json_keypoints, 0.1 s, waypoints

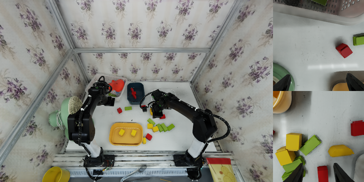R 299 -80 102, 6 25 -97, 100 4 8, 48. L 369 287 141, 26 -1 -97, -5 -100 0, 89. Camera -123 64 889, 64 -1 -77, -1 -100 1
{"right": {"points": [291.1, -110.7, 218.2, 264.6, -81.8, 99.7, 332.8, -78.9, 105.0]}, "left": {"points": [338.1, 288.0, 256.8, 366.2, 232.1, 140.7, 371.5, 341.4, 140.9]}}

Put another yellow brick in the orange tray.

{"right": {"points": [267.0, -126.4, 208.8, 232.4, -101.8, 91.4, 300.7, -91.4, 93.8]}, "left": {"points": [337.8, 288.6, 257.1, 366.0, 232.8, 141.1, 371.4, 342.0, 141.3]}}
